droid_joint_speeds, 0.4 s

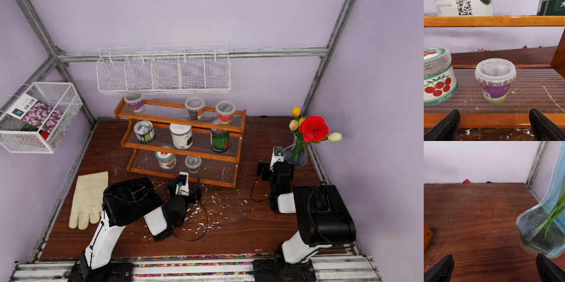R joints 0 88 20 48 10 0, 383 -331 105, 93 -16 -34, -15 -99 7, 92. L joints -56 126 33 86 -46 -3, 330 25 68, 98 -19 -11, -19 -98 -2, 82. Camera -143 -65 871, 65 -1 -76, -2 -100 0

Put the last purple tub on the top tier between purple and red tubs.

[0.00, 0.00, 0.00, 0.00, 0.00, 0.00, 0.00, 0.24, 0.22, 0.43, -0.07, 0.25, 0.09, 0.10]
